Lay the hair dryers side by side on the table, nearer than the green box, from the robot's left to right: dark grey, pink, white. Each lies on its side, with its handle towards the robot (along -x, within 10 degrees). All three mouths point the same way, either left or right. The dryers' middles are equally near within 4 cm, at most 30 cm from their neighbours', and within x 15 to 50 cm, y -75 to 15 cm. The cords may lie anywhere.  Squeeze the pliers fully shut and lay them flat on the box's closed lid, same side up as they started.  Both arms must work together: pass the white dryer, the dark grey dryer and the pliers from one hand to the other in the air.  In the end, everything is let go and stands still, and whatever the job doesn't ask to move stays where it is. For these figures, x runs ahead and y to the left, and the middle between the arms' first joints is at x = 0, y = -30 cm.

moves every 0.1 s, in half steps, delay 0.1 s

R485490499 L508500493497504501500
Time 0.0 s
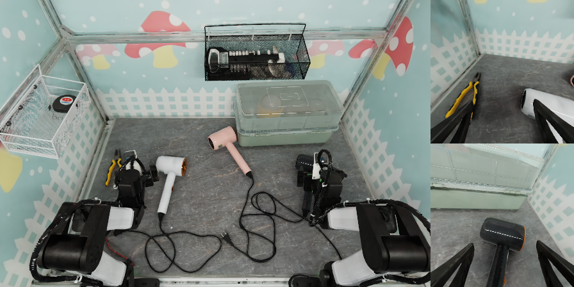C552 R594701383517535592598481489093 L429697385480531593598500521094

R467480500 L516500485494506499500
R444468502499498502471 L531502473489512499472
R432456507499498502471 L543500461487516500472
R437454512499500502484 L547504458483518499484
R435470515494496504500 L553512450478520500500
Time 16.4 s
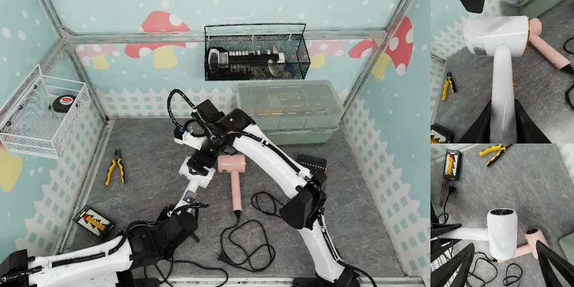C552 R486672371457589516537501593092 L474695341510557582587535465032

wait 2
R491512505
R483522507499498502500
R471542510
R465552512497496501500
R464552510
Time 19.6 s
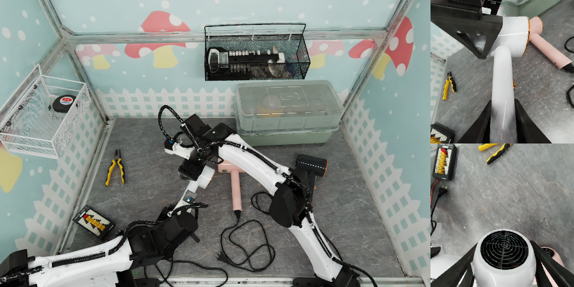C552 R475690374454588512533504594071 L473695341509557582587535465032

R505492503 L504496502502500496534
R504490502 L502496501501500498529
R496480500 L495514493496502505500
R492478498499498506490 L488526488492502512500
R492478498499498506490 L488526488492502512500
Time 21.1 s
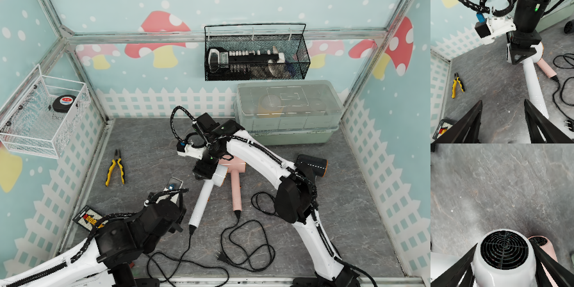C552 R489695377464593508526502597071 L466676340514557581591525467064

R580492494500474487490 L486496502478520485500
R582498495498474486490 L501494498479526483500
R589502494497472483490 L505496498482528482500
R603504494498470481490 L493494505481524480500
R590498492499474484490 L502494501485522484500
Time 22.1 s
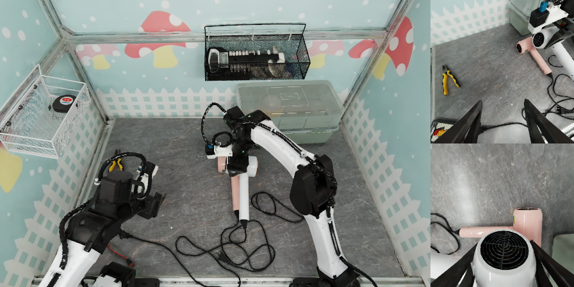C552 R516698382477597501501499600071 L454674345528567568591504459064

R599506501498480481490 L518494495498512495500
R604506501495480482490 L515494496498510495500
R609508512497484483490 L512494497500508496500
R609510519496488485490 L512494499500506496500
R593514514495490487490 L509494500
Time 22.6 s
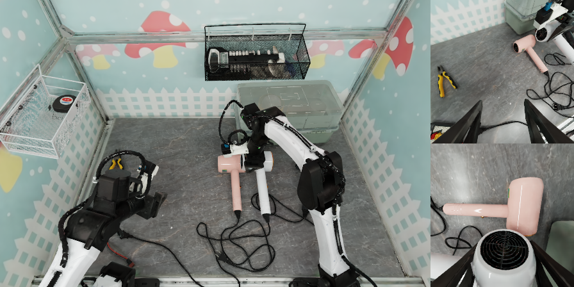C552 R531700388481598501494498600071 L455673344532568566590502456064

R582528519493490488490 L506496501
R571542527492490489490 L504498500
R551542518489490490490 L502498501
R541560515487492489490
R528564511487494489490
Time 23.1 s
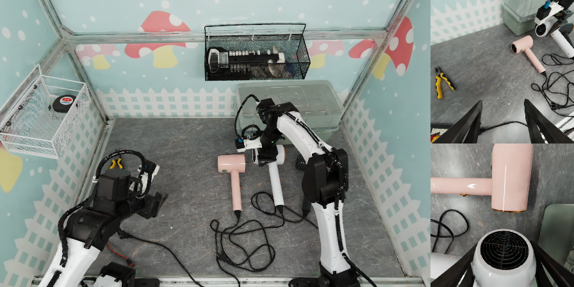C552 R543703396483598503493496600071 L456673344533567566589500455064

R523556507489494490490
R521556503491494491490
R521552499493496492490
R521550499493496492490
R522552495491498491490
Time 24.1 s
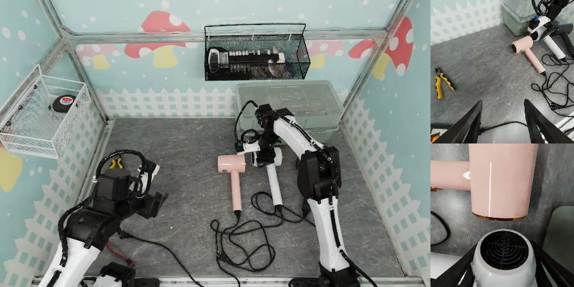C552 R543714401483598503490496599071 L456673344533567566589500454064

R522544482488498492490
R522540482488498492490
R523538480488498492522
R522538477486498491522
R522536477486498491520
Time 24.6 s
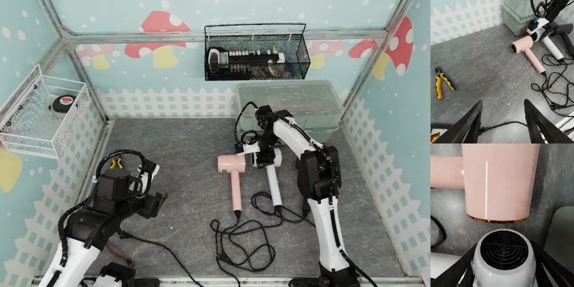C552 R543715402483598503490495599082 L456673344533567566589500454064

R523536475486498491500
R523536475486498491500
R522534477486498491500
R519528484490500493500
R512520488492500494500
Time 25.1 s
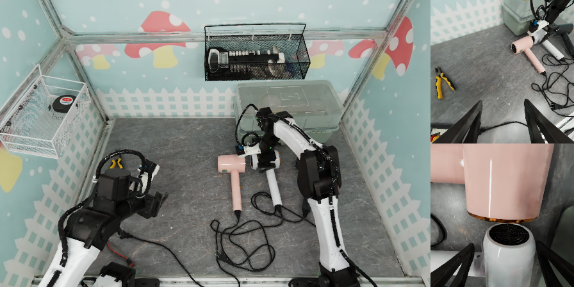C552 R544718400484599501490498599092 L456673344533567566589501455064

R507510490495500496500
R502502492
R501500494
R499500493
R498498495
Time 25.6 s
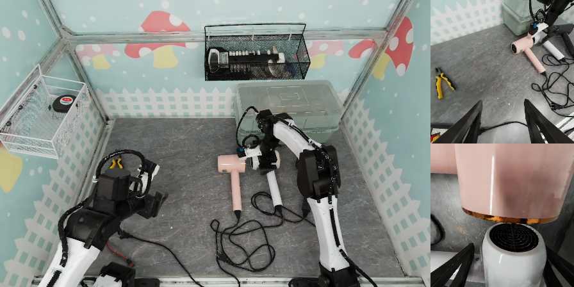C552 R546720400487599499489500599092 L456673344533567566589501455064

R498498495
R499496497
R499496497
R499496497
R499496497
R501496498
R500496500
R500496500
R498496499
R498496499
R498496499
R500496500
R500496500
R499496502
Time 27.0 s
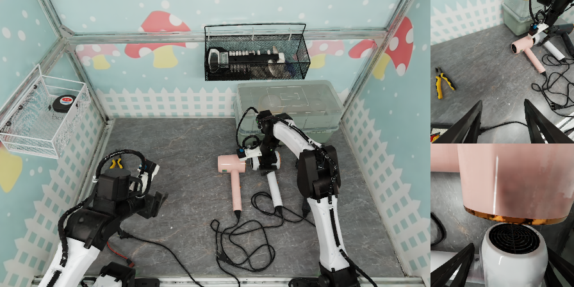C552 R546720399487599498489501599092 L456673344533567566589501455064

R499496502
R499496502
R499496502
R499496502
R502480505
R503466508
R506436512
R509418518
R512426517
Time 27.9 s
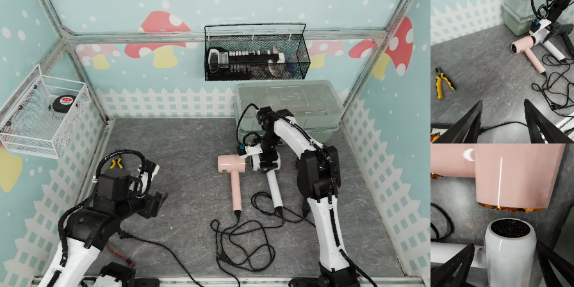C552 R546713399487599498490501599092 L456673344533567566589501455064

R521438503500508504500
R528456489495516506500
R531476477497528512500 L511502505497506501529
R528474478505540518500 L523502511496512505529
R523468484516546521500 L548504525491524509515
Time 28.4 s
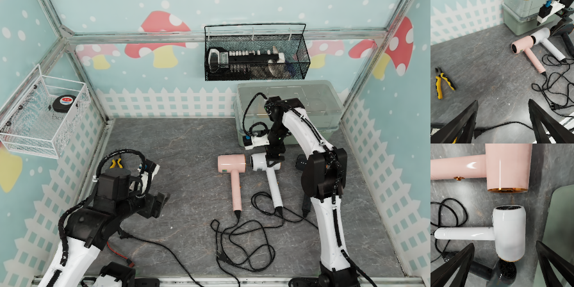C552 R551703396485599495499505600092 L457673345533568565589500454085

R514466507526548524500 L569504533489536513500
R502474528527536522500 L556502527492530512500
R503484530525536521500 L559500526494534513500
R505488527525540521500 L565498522494538513500
R506490520522534519500 L559498520492536512500
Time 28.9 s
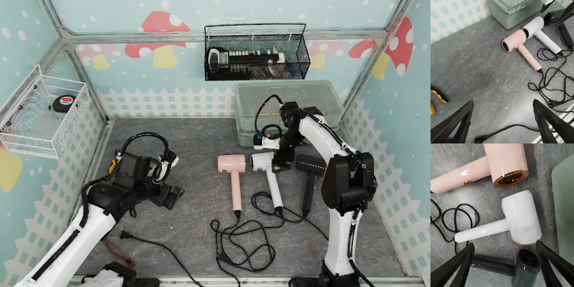C552 R556700388477597503524503597092 L467674352537576554581502441093

R508478524526538519500 L562508519489538515500
R509472528528540520500 L564514515485542517500
R508478524524534518500 L556512509487538514500
R511476523524536520500 L560516509484540515500
R513478524525540521500 L562518505481542517500
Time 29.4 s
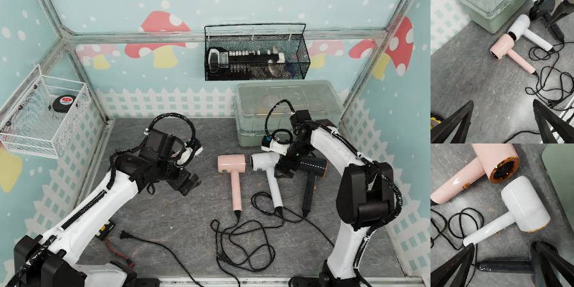C552 R560699383472595513546502589092 L480673361541581542567505425093

R509482522523534517500 L556514504481538516500
R512476521524536518500 L558520503481540517500
R513472524528540520500 L555522500478544518500
R513476524524534518500 L545520493480538515500
R517474524527538517472 L533522487481532513500
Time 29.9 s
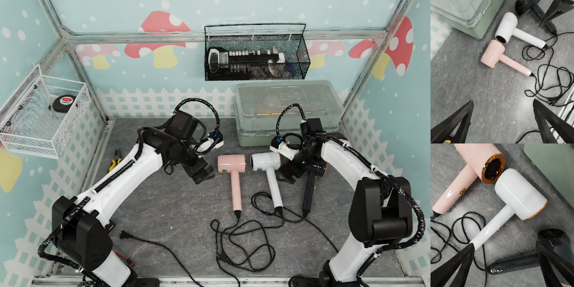C552 R564699378469592524565503576092 L494673369542586529549505413093

R518476527530542516472 L521524475480528515500
R526486515531548515485 L514516476483522512500
R532484517534552512500 L508518473485516508500
R537484524540554508500 L496522467484510506500
R543486527542556505500 L495520469487508505500
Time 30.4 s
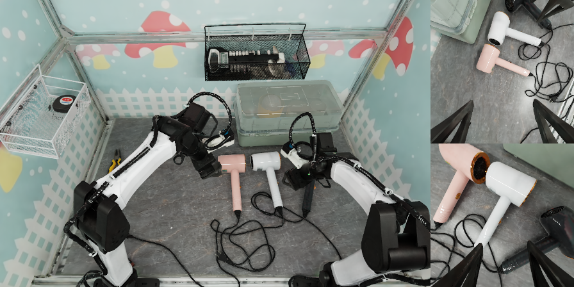C552 R568700372470588538583504556065 L498674370540589522540504408093

R546486529543558503500 L498518472488508503500
R547482531544558501500 L497518474488508503500
R547480531547558500500 L498516477489506504500
R548478530547560500500 L497514483492504503500
R547476527547560500500 L499514488495502502500
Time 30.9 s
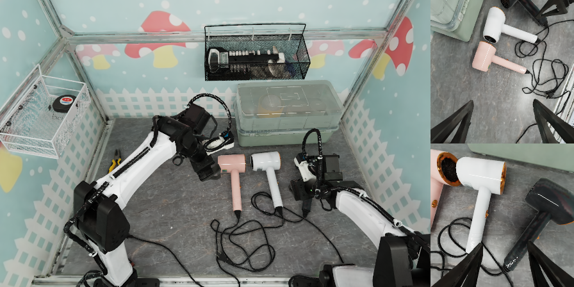C552 R576704366486582555597499526064 L498674368540590517537501407093

R547472527547560500500 L498512495
R547470527547558500500 L499508497
R545468526544554501500
R538466527541546502500
R533462529539540501500
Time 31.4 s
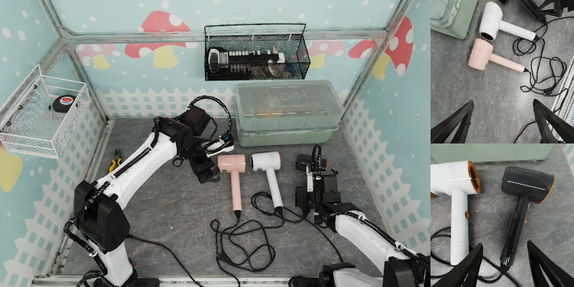C552 R583708361506575566600497495064 L498676366540591515536500407093

R528462529536534499500
R526464528534530499500
R523464526533528500500
R518464527531524499500
R518464527529522499500
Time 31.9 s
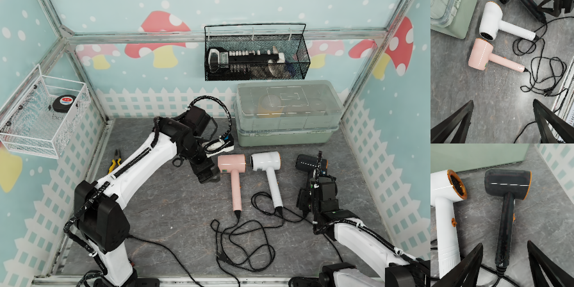C552 R587709360518569570598497478064 L498676366540591515536499407093

R518464527529522499500
R515466525527518500500
R509464527525512499500
R508462530525508499500
R505462531525506499500
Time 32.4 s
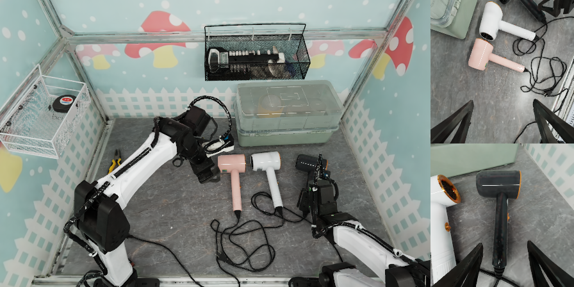C552 R589709359524567570595498470064 L498676366540591515536500407093

R504464529522506500500
R504466529522506500500
R502466528521504499500
R500472524518502500500
R499480517513502502500
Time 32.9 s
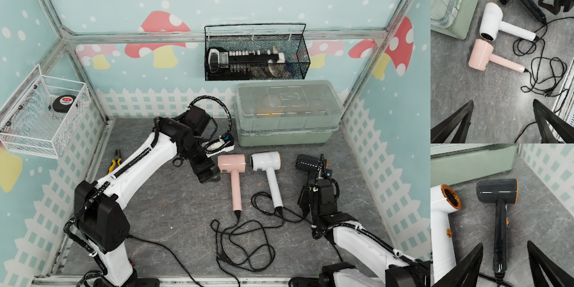C552 R589707361526563574595499468064 L498676367540590515536500407093

R498488513506500501500
R499494506
hold
hold
hold
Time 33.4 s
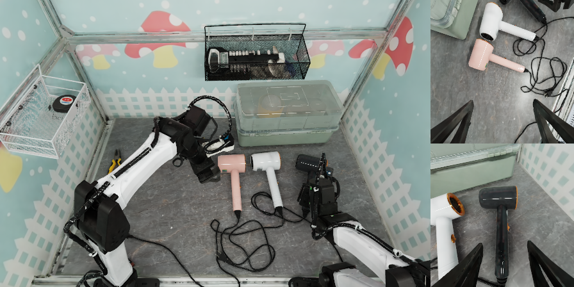C552 R589704363526559576594501467064 L498676367540590515536500407093

R501516507
R501530512
R505556518
R506572520502500501500
R505560518
R501544521510498503500
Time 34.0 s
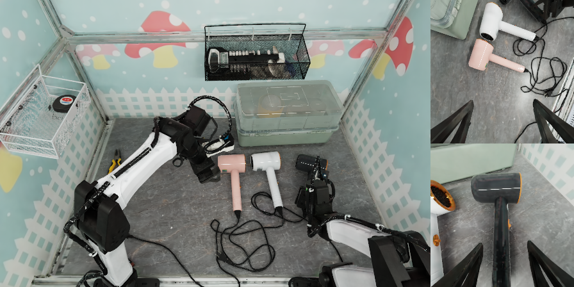C552 R590716364527563573594498466064 L498676367540590515536500407093

R499528526514498502500
R499524520513498502500
R499518511508496502500
R498500508508498502460
R499496506506498501460
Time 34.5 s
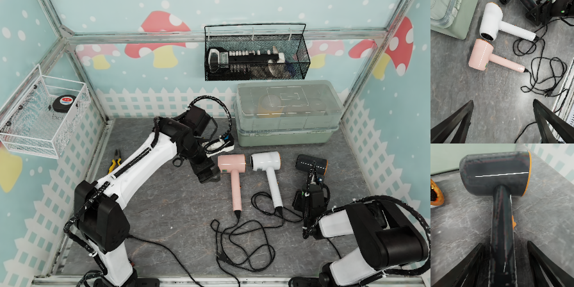C552 R590723367527561575594500466055 L498676367540590515536500407093

R500500500502498501460
R499504497500498500468
R499504497500498500469
R499504497500498500469
R501490494
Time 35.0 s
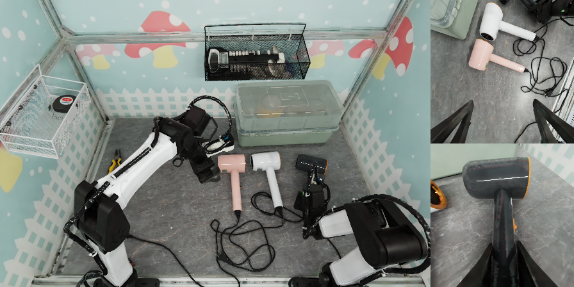C552 R590722367527560576594500466031 L498676367540590515536500407093

R501478489
R497448479
R496418471
R486388464
R475374459
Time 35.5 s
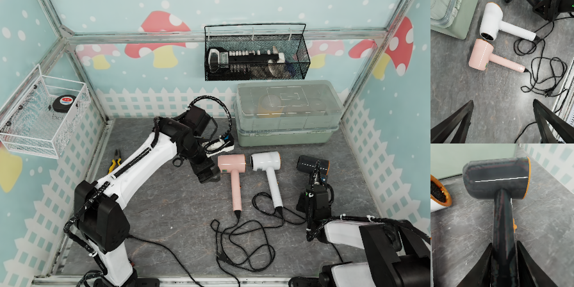C552 R590716363525561575595500468031 L498676367540590515536500407093

R452384453502498496490
R443398448501498494490
R437430452500494491490
R442450459501494489490
R453456473505496489490
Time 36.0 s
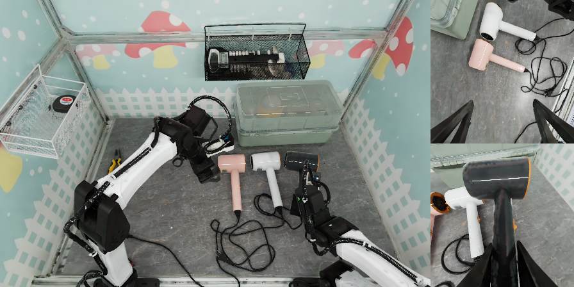C552 R574700353515562577598499482031 L498676367540590515536500407093

R449452487511494492490
R439448497517490493490
R432448503519486493490
R427448505520484496490
R423446508519484498490
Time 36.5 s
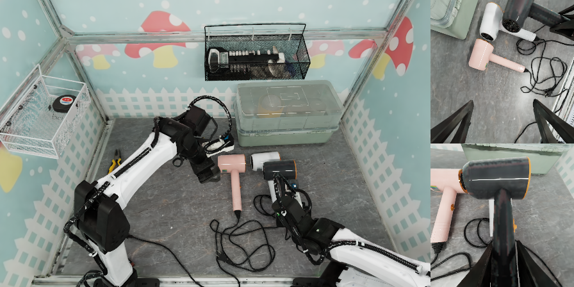C552 R560701347506565576599489501031 L498676367540590515536500407093

R420444510521484499490
R413442510521482499490
R411442511521482501490
R413440514523482502490
R436440518523490507490
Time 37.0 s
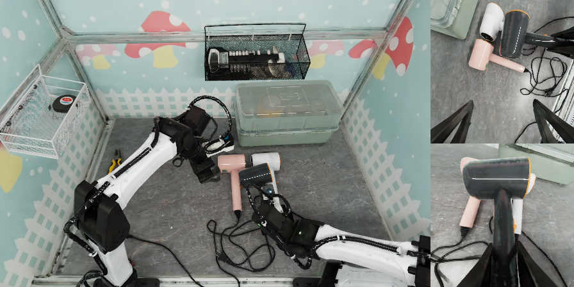C552 R544702343496566575596482521031 L498676367540590515536500407093

R444440520523492507490
R448440520521494508490
R447440519521494508490
R448440520520494509490
R453442520520496509490
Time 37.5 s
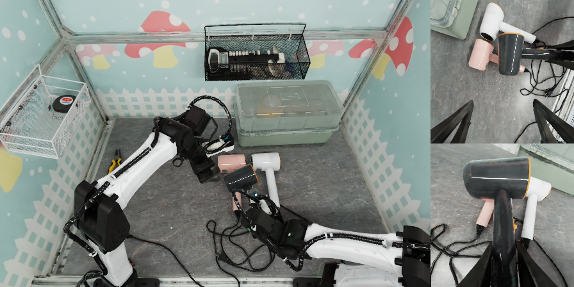C552 R535702342489565575592479532031 L498676367540590515536500407093

R460442519519498511490
R462444519519498511490
R465444519518500513490
R463444518516500512490
R461444517516498512490
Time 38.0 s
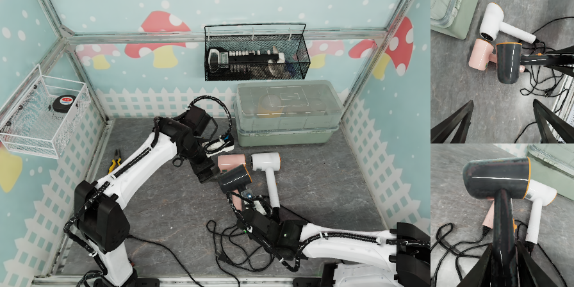C552 R531701342486565575590477536031 L498676367540590515536500407093

R465444519516500512490
R472446517515502514490
R476448517515504514490
R476448517515504514490
R476448517515504514490
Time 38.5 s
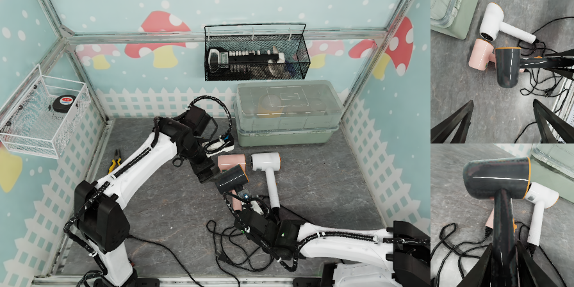C552 R529701342485565575589476538031 L498676367540590515536500407093

R478448518515504516490
R481452517514506513490
R490464515513506511490
R498476508508506506490
R503490504505504503490
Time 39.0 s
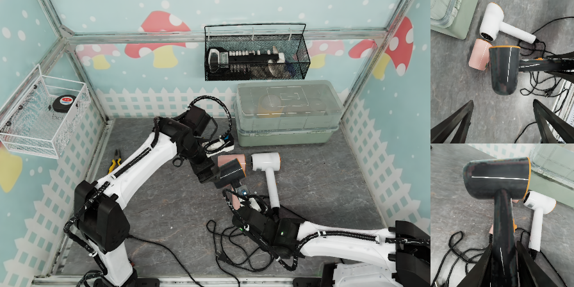C552 R526696344482560578591479536031 L498676367540590515536500407093

R504494500
R503496499
hold
hold
R501504498
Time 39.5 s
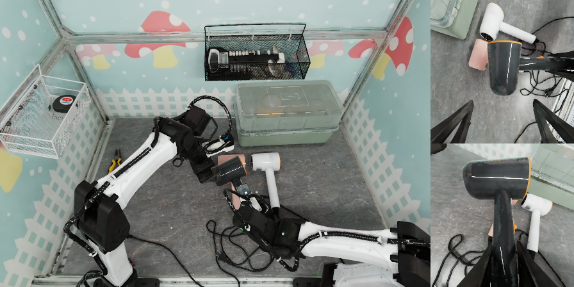C552 R526694344483558580591479535031 L498676367540590515536500407093

R501504498
R501504498
R501504498
R501504498
R501504498
R501504498
R501504498
R501504498
hold
R503504499
R502504501
R502504501 L508514502
R502504501 L516528503498502499500
L528550507
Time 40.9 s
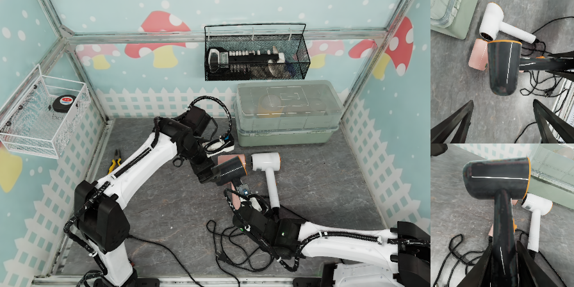C552 R526694344483558580592479535031 L498677366540591515536500407093

L533560514
L535562515
L528542516
R501504498 L523528517504496497500
L520522518504496497500
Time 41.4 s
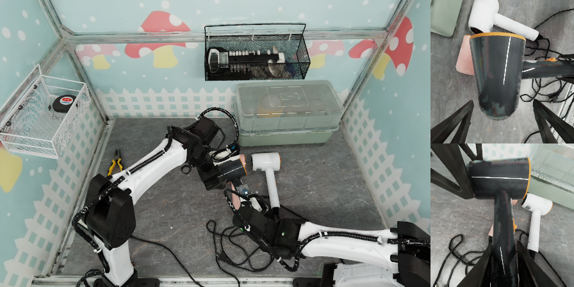C552 R526694344483558580592479535031 L503687366539591512534498406093

L516524517
L514528513
L513526511
L511522510
L509516509
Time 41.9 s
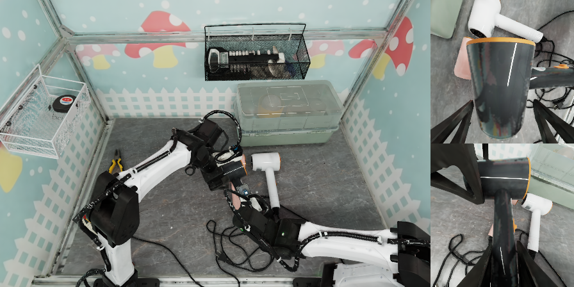C552 R526694344483558580592479535031 L505691368539591513535498406093

L509516509
L509518509
L508518506
L506514505
L505510504
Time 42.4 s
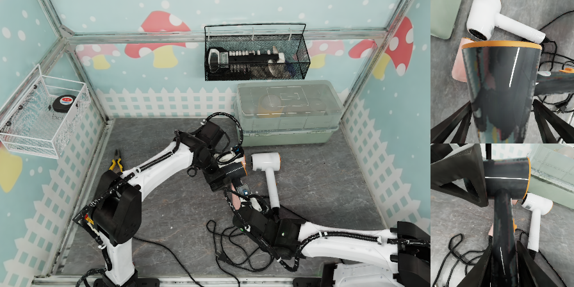C552 R526694344483558580591479535031 L507694369540591513535499406093

L502506505
L503506504
L503506504
L501506503
L501504503
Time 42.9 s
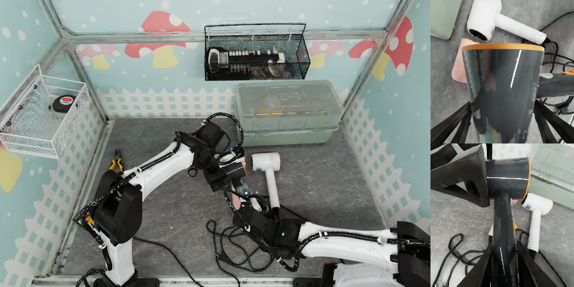C552 R526694344483558580591479535031 L507694369540591514535499406093

hold
hold
hold
hold
L500500500501500498460
L500498500501500498460
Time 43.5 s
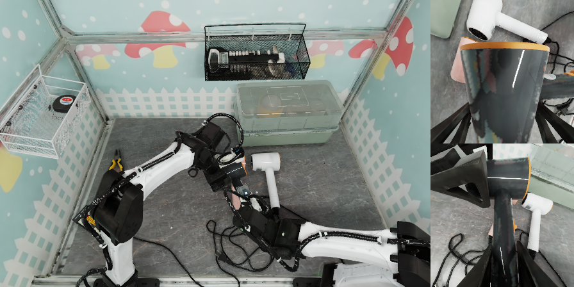C552 R526694344483558580591479535031 L507695369539591514536499407084

L500500500500500500460
L500498500500500500460
L500498500500500500460
L500498500500500500460
hold
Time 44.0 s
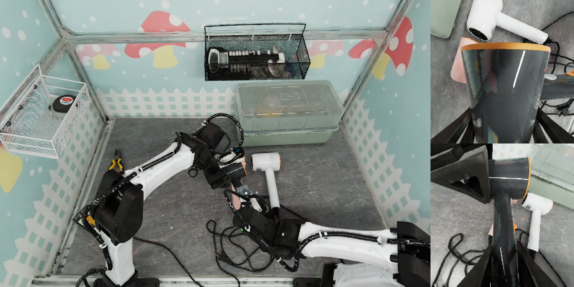C552 R526695344483558580591479535031 L507695369540591514536499407072

hold
R500498500500500500533
R499498502500500500533
R500500500500500500529
R504506497 L503492499
R504508495495498496500 L506488501
R504508495495498496500 L506488501
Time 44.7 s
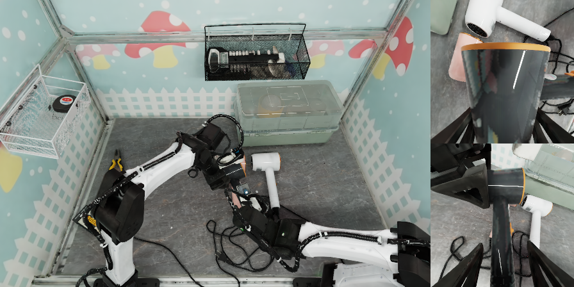C552 R526693345482556581592481534064 L506696369538592513536498407072

R503508493495498496500 L506488501
R503492488495498496500 L506488501
R505474485 L506488501
R509444480 L498490504502504496490
R515428474495500502500 L492490507503508499490
R521434475 L487492509502510501490
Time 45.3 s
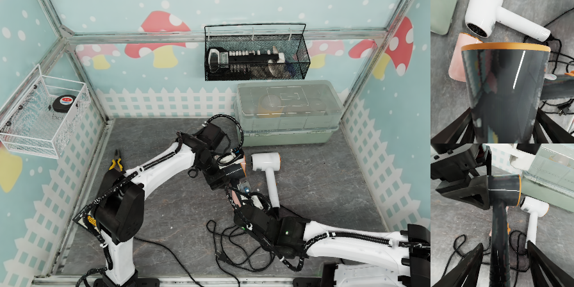C552 R526687343481557580592481535064 L506696369538592513536498407072

R544450486488500501500 L473494516500516504490
R566466496482500500500 L456496523500522509490
R572476499478498500500 L449500529500524509490
R572478508476494504500 L440510529498530514490
R565488507473488505500 L433518524494534517490
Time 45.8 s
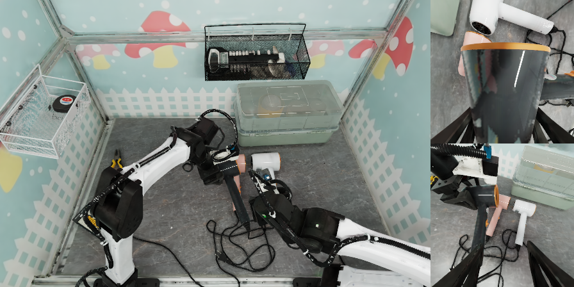C552 R536673343480559578594489533064 L501695373536593512529501404072

R566496510471486506500 L430520522491538518490
R547498503473482505500 L423520523491538518490
R526500497477480507500 L417522525491538520490
R506506492480478504500 L427522518490534517490
R494508488485480504500 L429528524490530515490
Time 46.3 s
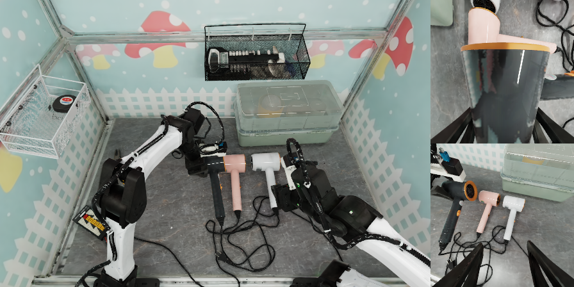C552 R551670348478567571595498531064 L488697382530595507512504401072

R487506489490484502500 L427536527489526515490
R486506491495488502500 L436534523489520515490
R487504494497492501500 L441544530488514512490
R488504497497494501500 L449550533489512510490
R490504497497494501500 L463542522489510508490
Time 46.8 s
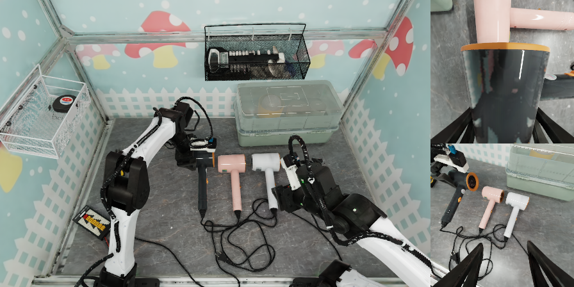C552 R551670346474569567593500536064 L479701392526596505502504400072

R494502499 L469552518490508506490
R496502500 L475554510490506506490
R496502500 L481548511491506505490
L482550509493504505490
L481546507494504504490
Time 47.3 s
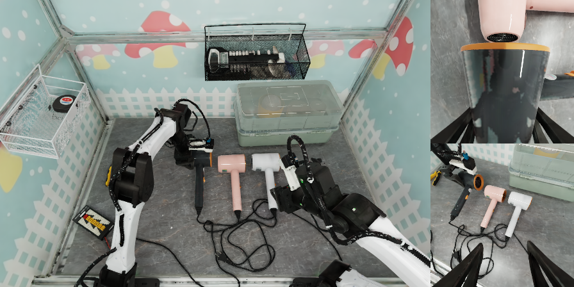C552 R550671346472570565592501539064 L477710397525597502500502400072

L483542503494504504490
L482542500493504505490
L481538493491504505490
L482536491491504505490
L481534489491504505490
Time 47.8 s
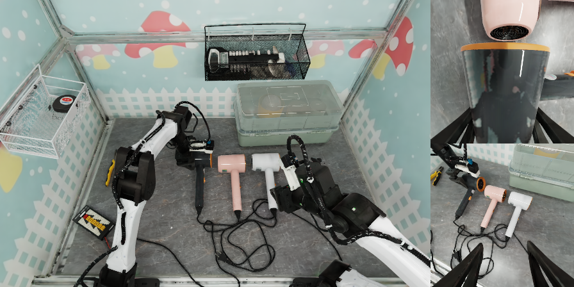C552 R550671346472570565592501539064 L477714400525597503500503400072

L479540488491502505490
L478544485490502506490
L479544483488502506490
L481538484488502506490
L480534486488502506522
